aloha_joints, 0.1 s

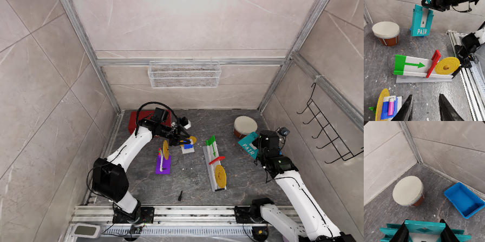R joints 8 52 47 -28 34 40, 297 -361 256, 75 -47 -47, -63 -72 -30, 42. L joints -22 93 82 -47 56 44, 295 34 262, -5 -88 -47, -99 -2 15, 35. Camera -116 60 901, 64 0 -77, 0 -100 0
[-0.379, 1.625, 1.431, -0.823, 0.980, 0.771, 0.37, 0.138, 0.914, 0.825, -0.497, 0.599, 0.706, 0.44]

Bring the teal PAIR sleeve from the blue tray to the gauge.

[-0.446, 1.752, 1.554, -0.778, 0.977, 0.758, 0.38, 0.173, 0.809, 0.746, -0.415, 0.478, 0.643, 0.00]
